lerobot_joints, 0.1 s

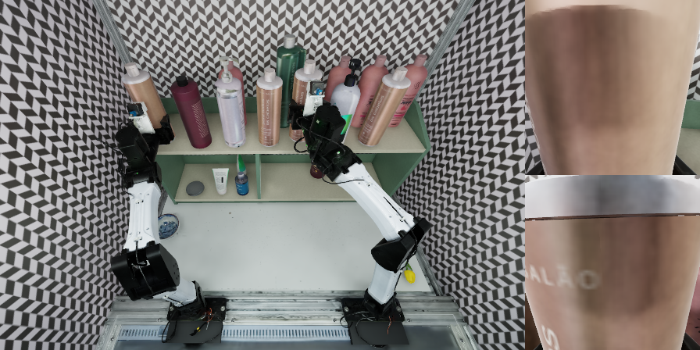R joints 36 106 121 -6 31 -4, 486 -58 524, 99 9 10, 9 -100 1, 73. L joints 19 88 88 6 14 -2, 479 425 468, 99 9 9, 9 -100 1, 73. Camera -110 65 899, 63 1 -78, 0 -100 -1
{"right_j1.pos": 35.6, "right_j2.pos": 106.1, "right_j3.pos": 121.0, "right_j4.pos": -6.2, "right_j5.pos": 30.8, "right_j6.pos": -4.4, "right_grip.pos": 77, "left_j1.pos": 18.5, "left_j2.pos": 87.5, "left_j3.pos": 87.5, "left_j4.pos": 5.9, "left_j5.pos": 14.0, "left_j6.pos": -2.0, "left_grip.pos": 77}

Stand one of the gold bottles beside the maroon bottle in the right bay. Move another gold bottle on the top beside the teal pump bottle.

{"right_j1.pos": 35.6, "right_j2.pos": 105.6, "right_j3.pos": 120.3, "right_j4.pos": -5.6, "right_j5.pos": 30.8, "right_j6.pos": -4.4, "right_grip.pos": 35, "left_j1.pos": 18.5, "left_j2.pos": 87.7, "left_j3.pos": 87.5, "left_j4.pos": 7.2, "left_j5.pos": 14.0, "left_j6.pos": -2.0, "left_grip.pos": 34}
